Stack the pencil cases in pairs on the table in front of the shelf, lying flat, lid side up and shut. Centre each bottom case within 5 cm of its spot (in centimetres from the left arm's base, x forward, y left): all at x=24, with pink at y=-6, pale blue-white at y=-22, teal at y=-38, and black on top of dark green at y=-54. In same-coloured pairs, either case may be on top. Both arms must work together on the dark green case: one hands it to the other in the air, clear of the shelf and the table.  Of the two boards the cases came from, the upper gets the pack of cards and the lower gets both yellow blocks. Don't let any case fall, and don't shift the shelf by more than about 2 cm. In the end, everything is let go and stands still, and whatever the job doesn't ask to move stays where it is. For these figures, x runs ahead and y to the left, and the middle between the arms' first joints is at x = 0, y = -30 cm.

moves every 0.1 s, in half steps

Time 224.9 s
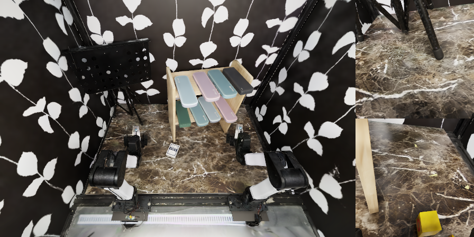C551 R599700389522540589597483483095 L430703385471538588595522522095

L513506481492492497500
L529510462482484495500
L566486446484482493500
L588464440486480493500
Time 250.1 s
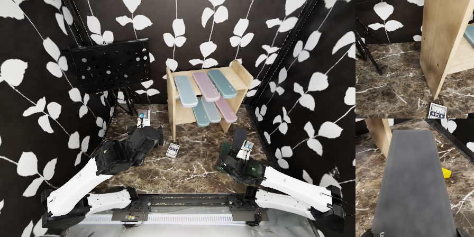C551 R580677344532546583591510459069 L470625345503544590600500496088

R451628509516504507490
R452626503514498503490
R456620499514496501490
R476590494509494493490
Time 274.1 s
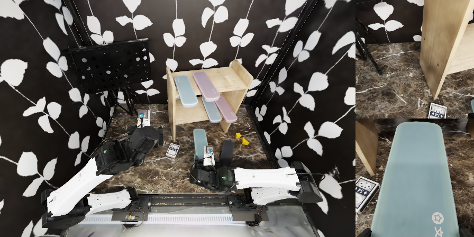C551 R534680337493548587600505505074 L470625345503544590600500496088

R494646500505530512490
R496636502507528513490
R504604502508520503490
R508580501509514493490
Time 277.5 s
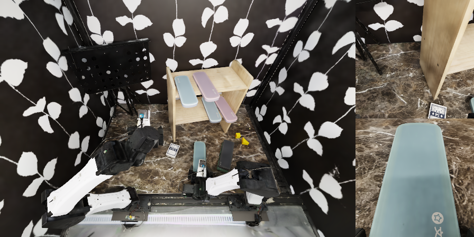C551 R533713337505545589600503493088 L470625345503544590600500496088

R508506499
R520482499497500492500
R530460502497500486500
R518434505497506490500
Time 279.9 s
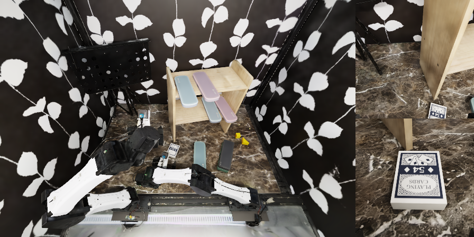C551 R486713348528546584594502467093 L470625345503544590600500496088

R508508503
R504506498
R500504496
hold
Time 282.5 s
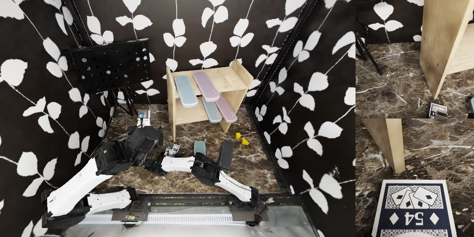C551 R493718364530547583594500466063 L470625345503544590600500496088

R517408479494492502490
R528376478500488504490
R545346485506486506490
R547332493509484509490
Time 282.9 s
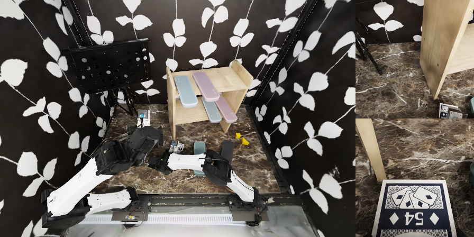C551 R501705360528552581595495471063 L470625345503544590600500496088

R560332504510484507490
R569338511508484505490
R581342520508484503490
R590344526506484500490
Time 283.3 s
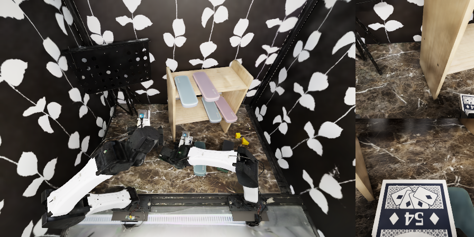C551 R515681360520554582598495479063 L470625345503544590600500496088

R592344526506484498490
R593348524506482498490
R593354522506478498490
R597360521506476496490
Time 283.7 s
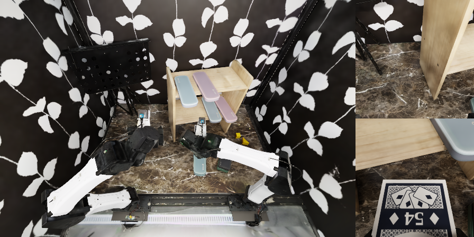C551 R532659363513556582599496488063 L470625345503544590600500496088

R593366520506474498490
R585370522504472498490
R578372525504468500490
R574362529506464502490
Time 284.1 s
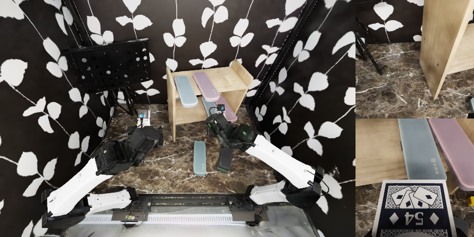C551 R550642367504558582600495499063 L470625345503544590600500496088

R566350531514462507490
R560340530519460509490
R546336529527458510490
R536334529531460510490
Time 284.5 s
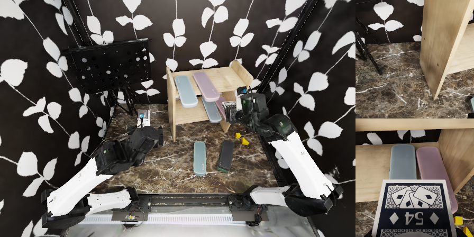C551 R565621372491553584599498512063 L470625345503544590600500496088

R524350528533472510490
R518370531533482510490
R504416524526490508490
R493446516518492505490
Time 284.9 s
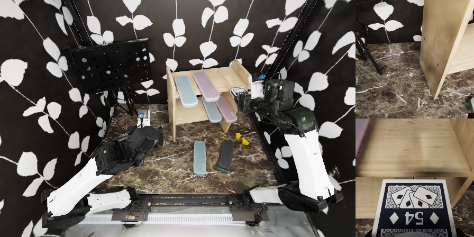C551 R570607375483545588598500519063 L470625345503544590600500496088

R489458511516496505490
R493456512518498507490
R495452512518500507490
R495452510520502507490
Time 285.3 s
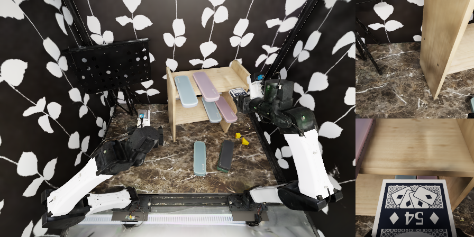C551 R569607375481546587598499521063 L470625345503544590600500496088

R497454510518502507490
R499464510516502507490
R501472508512504505490
R500482506508502505490
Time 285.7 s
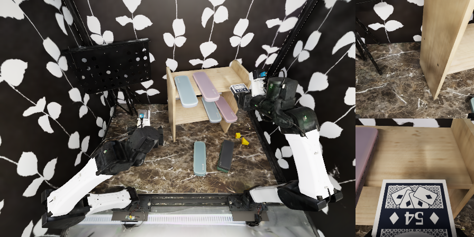C551 R569602376480540590598500521063 L470625345503544590600500496088

R500490502
R504496502
hold
hold
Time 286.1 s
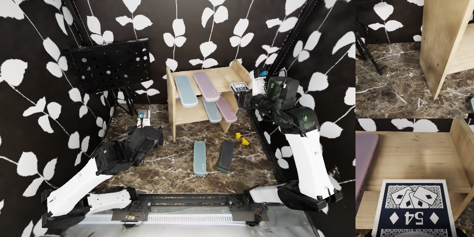C551 R569601376480538590598501521063 L470625345503544590600500496088

hold
hold
R492500526502500500490
R484498551504498500490
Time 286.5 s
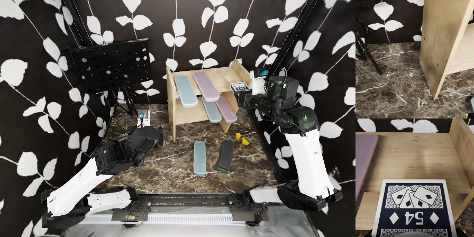C551 R568601377480538591598501521063 L470625345503544590600500496088

R481504579
R477512595
R479516595
R478514591
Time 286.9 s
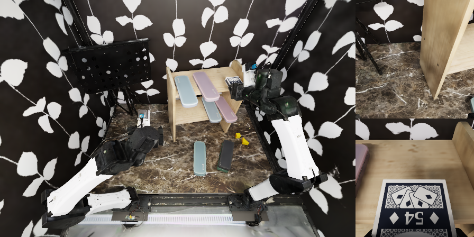C551 R566604392482538591598502519063 L470625345503544590600500496088

R478510581502496498490
R479508579
R479508579
R483512579504496500490
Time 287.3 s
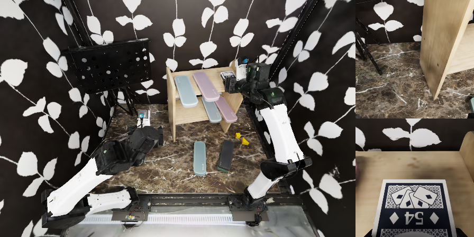C551 R563606406482538591598502518063 L470625345503544590600500496088

R485520567
R488528553
R490524527500496498490
R493524512496496498490
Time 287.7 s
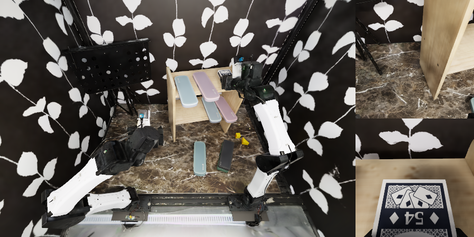C551 R562608413482536591598502518063 L470625345503544590600500496088

R496524506494496496520
R496522504494496496520
R496522504494496496518
R496524504494496496500
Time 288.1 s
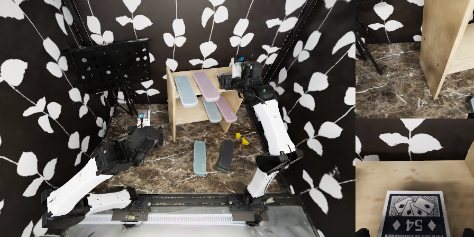C551 R561608413482535592598502518082 L470625345503544590600500496088

R496526504492496495500
R496526502492496495500
R504520476494496498500
R511516451494498498500
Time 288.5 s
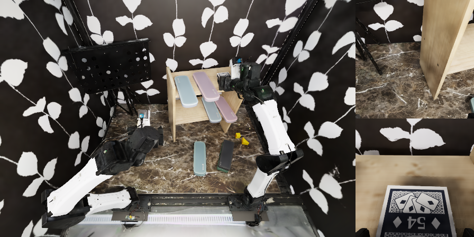C551 R561611413481538591598501520082 L470625345503544590600500496088

R520500415
R526486388496500498500
R524480381500498500500
R520476385506496502500
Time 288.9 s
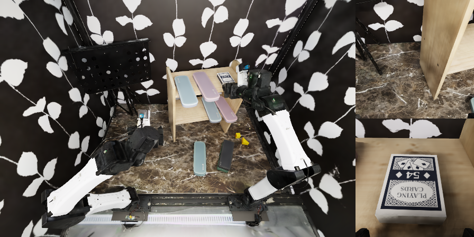C551 R565610398481538591598501520082 L470625345503544590600500496088

R520512407506492500500
R521544427508488501500
R530586450504488498500
R537608464504488498500
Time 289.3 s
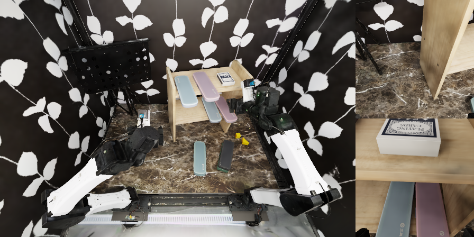C551 R571623385478541589597500523082 L470625345503544590600500496088

R540616469506488498506
R538614467508486501506
R536608466508486501506
R536602468508488499500
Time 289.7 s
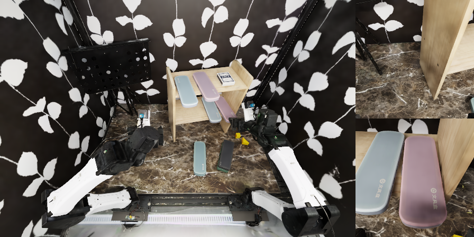C551 R580649379478546586597501525089 L470625345503544590600500496088

R530584472504492500500
R526570476500498500500
R511526489
R500500496506496500500
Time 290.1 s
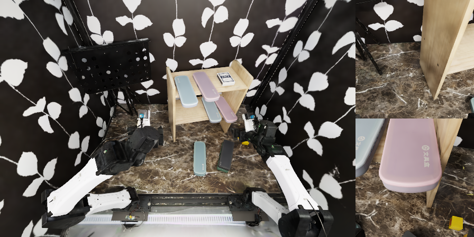C551 R585663375478549584597501525090 L470625345503544590600500496088

R496482500508496501500
R496484500506496500500
R498486498
R498488498
